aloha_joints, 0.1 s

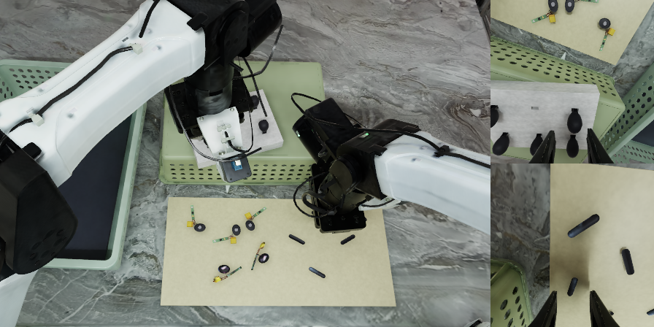R joints 31 96 53 -42 3 116, 250 -165 28, 9 0 -100, -99 -8 -9, 33. L joints -41 129 126 -85 -1 119, 335 19 139, 4 0 -100, -34 94 -1, 31. Camera 4 9 712, 43 -6 -90, -3 -100 6
[-0.714, 2.244, 2.199, -1.490, -0.018, 2.083, 0.33, 0.535, 1.671, 0.926, -0.742, 0.056, 2.023, 0.35]

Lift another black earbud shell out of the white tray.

[-0.710, 2.266, 2.197, -1.497, -0.013, 2.078, 0.34, 0.535, 1.671, 0.926, -0.742, 0.056, 2.023, 0.35]
